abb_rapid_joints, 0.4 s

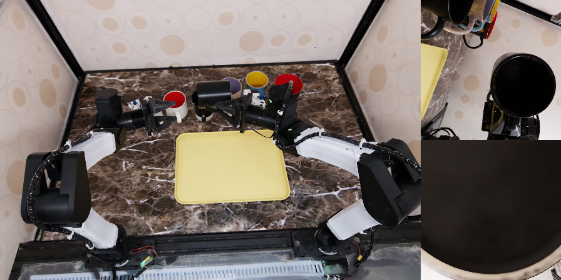R joints 29 89 49 30 -34 99, 354 -8 231, 45 88 -15, -30 -1 -95, 15. L joints -2 94 49 21 67 -89, 374 136 195, 32 -94 -15, 38 -2 92, 45. Camera -111 33 837, 51 -1 -86, -5 -100 -2
T_ROB_R: MoveAbsJ [28.6,89.3,49.1,30.0,-34.1,99.2], vmax, fine, tool0;
T_ROB_R: g_MoveTo 14.6;
T_ROB_L: MoveAbsJ [-2.1,93.9,48.6,21.4,67.3,-88.8], vmax, fine, tool0;
T_ROB_L: g_MoveTo 45.1;

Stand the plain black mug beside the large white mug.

T_ROB_R: MoveAbsJ [28.5,89.2,48.9,29.4,-34.1,99.2], vmax, fine, tool0;
T_ROB_R: g_MoveTo 0.0;
T_ROB_L: MoveAbsJ [-9.3,98.2,51.0,28.9,58.7,-94.4], vmax, fine, tool0;
T_ROB_L: g_MoveTo 46.2;
